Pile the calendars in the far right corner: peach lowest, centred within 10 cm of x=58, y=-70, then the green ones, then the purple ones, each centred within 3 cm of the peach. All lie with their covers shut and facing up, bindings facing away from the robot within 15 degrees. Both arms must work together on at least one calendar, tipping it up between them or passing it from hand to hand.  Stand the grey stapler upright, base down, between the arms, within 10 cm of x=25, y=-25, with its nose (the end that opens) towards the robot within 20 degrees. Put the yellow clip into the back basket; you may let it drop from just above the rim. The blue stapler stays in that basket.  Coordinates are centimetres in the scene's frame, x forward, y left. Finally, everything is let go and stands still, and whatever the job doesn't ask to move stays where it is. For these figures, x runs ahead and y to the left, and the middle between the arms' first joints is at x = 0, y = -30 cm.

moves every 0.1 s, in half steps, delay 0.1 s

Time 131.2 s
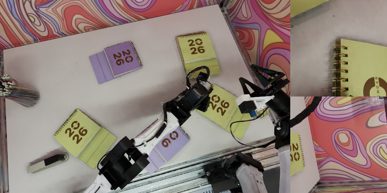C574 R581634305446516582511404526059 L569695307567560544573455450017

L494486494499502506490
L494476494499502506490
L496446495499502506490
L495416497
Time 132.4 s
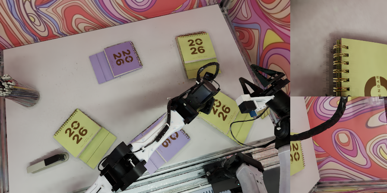C574 R581634305446516582511404526059 L567690301559573535578461450014

L509362540519492472490
L510360543522492471490
L510360543522492471490
L511362541522494471490
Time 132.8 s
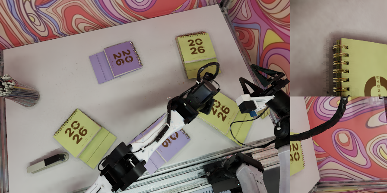C574 R581634305446516582511404526059 L567690301558574535578462451014

L495344544518490469490
L493360540516490472490
L474374540511486474490
L466416534506488482490
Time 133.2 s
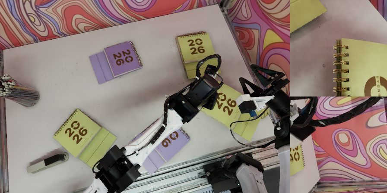C574 R581634305446516582511404526059 L567674305563565542576458450014

L449452535500484488490
L436474541495482493490
L436486541494482494490
L429484549497480494490
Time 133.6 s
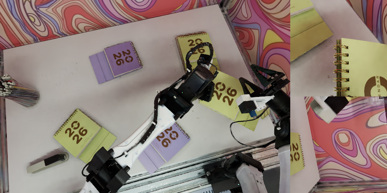C574 R581634305446516582511404526059 L560664310564561548577454456014

L427480550497478494490
L435478543499480495490
L432474548501478494490
L428478548501476494490
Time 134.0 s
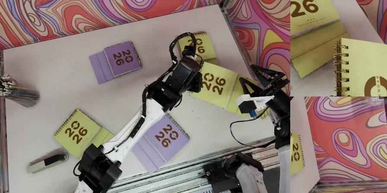C574 R581634305446516582511404526059 L550663318559561553580452465014

L433484544500478496490
L427486550501476494490
L423484552501476494490
L430484545501478494490
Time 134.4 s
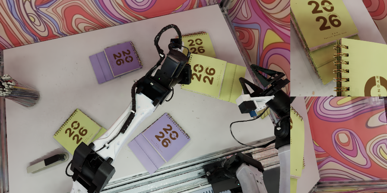C574 R581634305446516582511404526059 L539661325554561558583451474014

L428480548503476495490
L425480549503476495490
L433482544503478495490
R509528496511498493500 L451486532503484495490
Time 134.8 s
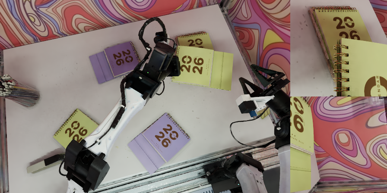C574 R581634305446516582511404526059 L528660332548560564585450483014

R517556491520494486500 L472486516503490495490
R513582486526488480500 L490486506503496495490
R501580487527484478500 L497486501
R493558489527484478500 L497488501
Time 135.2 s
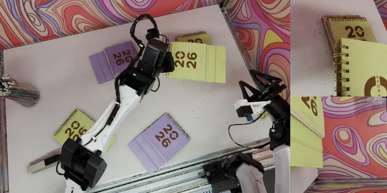C574 R584643304446513583506402519059 L523660335545560566586450488014

R484538488526484480500 L497488501
R478524490525486482500 L499490502
R477524491520488486500 L499492502
R479526492513490489500
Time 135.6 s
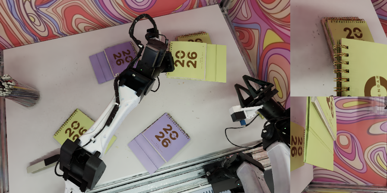C574 R583649303443510581497401510059 L523658335545559567585449488014

R479524492510492492500
R479524492509492493500 L500504500
R479528492506492494500 L500504500
R481530493503494495500
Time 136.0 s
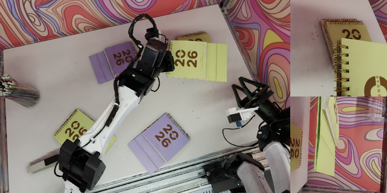C574 R581651303440507580493400504059 L523658335545558568585448488014

R485524494503494495500
R490522494
R491522495
R492520493
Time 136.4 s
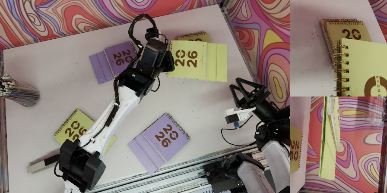C574 R579652303439507579491400501059 L523658335545558568585448488014

R492520493
R492520493
R492520493
R494518494
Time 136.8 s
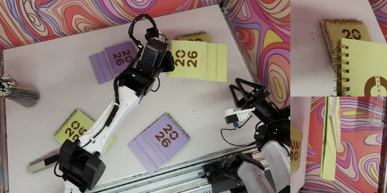C574 R579653303439507579490400501059 L523658335545558568585448488014

R496512495
R497504498
hold
hold
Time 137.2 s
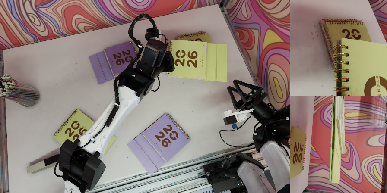C574 R578654302438508578490400502059 L524658335546558567585448488014

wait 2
R486502515492498502500
R474506533482498503500
R467506548482500503500
R477504556487506502500
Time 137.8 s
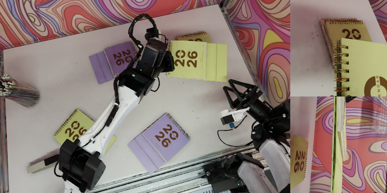C574 R574655304435510575491401505059 L523658335546558567585448488014

R481506556492510502500
R484500558496512502500
R495486548502512501472
R507476536504512500472
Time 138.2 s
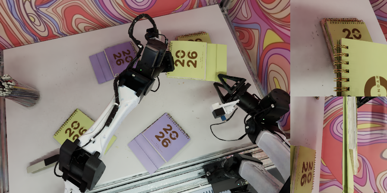C574 R567659310433515573491401513053 L523658335545558567585448488014

R514474524506512501486
R512478519504508500500
R510480515504506500500
R508482514
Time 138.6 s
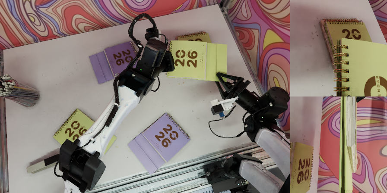C574 R568658312436515575491401512032 L523658335546558567585448488014

R507486511502504501478
R505492507502502501478
R502496504500502500488
R502498501
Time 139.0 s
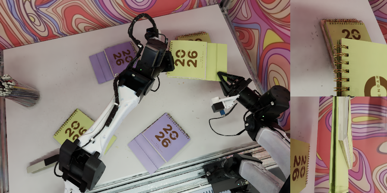C574 R569657313437514576491401511011 L523657335546558567584448488014

L500504500
L500504500
R500500500500500500490 L500504500501500503509
R500500500500500500490 L500504500
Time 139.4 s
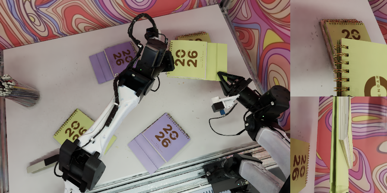C574 R569656314437514577491401510008 L523657335546558567584447488014

R500502500499500502494 L500504500
R499500497500498500495 L501506498
R499498497502498501495 L500512496
R498498499502498501495 L500512496
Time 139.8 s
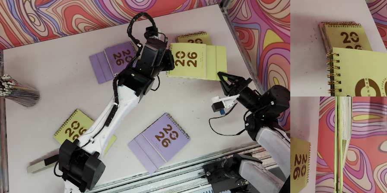C574 R569657314438514577491401512006 L523656336546557568584447487013

R497496498 L496514495496500502514
R497496498 L490514497496500502514
R497496498 L488514497496500502517
R497496498 L486514496496500502510
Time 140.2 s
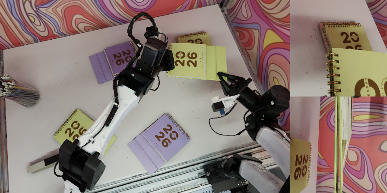C574 R569657314438515577492401512006 L523656336546557568584448487028

R498496499 L480492495496500502505
R499500497 L475466492
L468436488
L465406484
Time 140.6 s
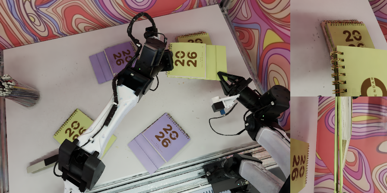C574 R569656314437513577492401510006 L522657335545558567585449487035

L469408482
R493508517498516499495 L476432481
R485514533498532499495 L482466483
R482518550498548499495 L488492486495500501500
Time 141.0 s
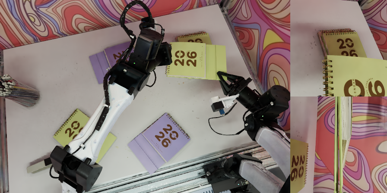C574 R567656314438513577492401510005 L520644335546556569584448486035

R495518560499560497495 L488500488493500500500
R512510567502570497495 L489498491
R520502569506574497495 L489498491
R522494569511576497495 L488496493
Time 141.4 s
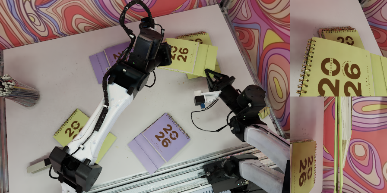C574 R559663320453519586491402517005 L519645334546557568585448487035

R524484570513576498495 L491492495
R524468570519578499495 L496492495
R524454570525578501495 L498496496
R523456564525576501495 L499504497
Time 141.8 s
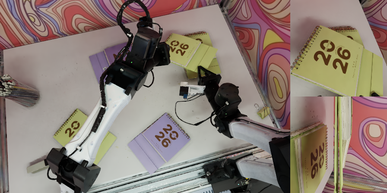C574 R556670327479525595491403523005 L518643334546557568584448487035

R523462555524576503495 L501510498
R523466548522576501495 L500510500
R521472540522576501495 L502506501
R521482531521574500495
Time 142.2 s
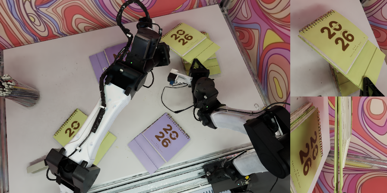C574 R553670335507520598493402521005 L518644333546558567584448488035

R525488521516570500495
R529488510514558499495
R532492498510548499495
R530498492506540497495
